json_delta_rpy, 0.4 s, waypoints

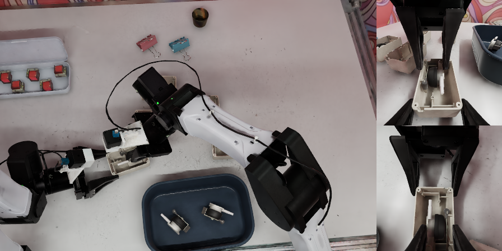R 278 95 58, -21 57 -79, 93 37 2, 32. L 247 152 35, 34 -92 -22, -94 -35 0, 56. Camera 10 -15 878, 38 -2 -93, 1 -100 2

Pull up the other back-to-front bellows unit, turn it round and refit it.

{"right": {"position": {"x": -4.4, "y": -3.7, "z": -19.9}, "rotation": {"roll": -1.0, "pitch": 1.7, "yaw": 0.0}}, "left": {"grip": 0.48}}
